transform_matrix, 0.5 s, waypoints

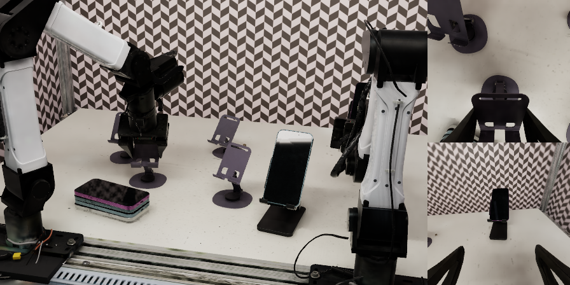R 378 -294 137, 100 -1 -9, -2 -100 -7, 98. L 300 177 73, 40 10 -91, 22 -98 -1, 58. Camera -780 -223 562, 90 21 -38, 22 -97 0
right matrix: 0.085 -0.018 0.996 0.378 -0.069 -0.998 -0.013 -0.294 0.994 -0.067 -0.086 0.137; gripper: 0.098
left matrix: 0.891 0.218 0.398 0.300 0.194 -0.976 0.102 0.177 0.411 -0.013 -0.912 0.073; gripper: 0.058

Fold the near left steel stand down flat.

right matrix: 0.084 -0.018 0.996 0.378 -0.069 -0.998 -0.012 -0.294 0.994 -0.068 -0.085 0.137
left matrix: 0.980 0.200 0.003 0.229 0.198 -0.971 0.133 0.190 0.030 -0.130 -0.991 0.027; gripper: 0.041
